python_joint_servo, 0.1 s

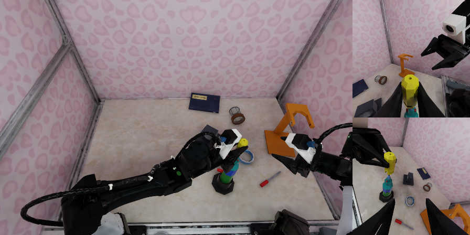R joints -29 49 72 -79 -58 -76, 192 -249 342, 67 60 -44, 74 -56 37, 61. L joints -64 83 57 26 1 0, 208 -128 335, 42 -91 0, -91 -42 1, 27. Camera -108 85 871, 63 -1 -78, -1 -100 0
right.servo_j([-0.514, 0.847, 1.254, -1.382, -1.018, -1.332])
right.gripper.move(0.061)
left.servo_j([-1.119, 1.452, 0.999, 0.462, 0.017, -0.001])
left.gripper.move(0.027)

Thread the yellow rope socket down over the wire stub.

left.servo_j([-1.122, 1.488, 0.937, 0.524, 0.014, 0.002])
left.gripper.move(0.000)
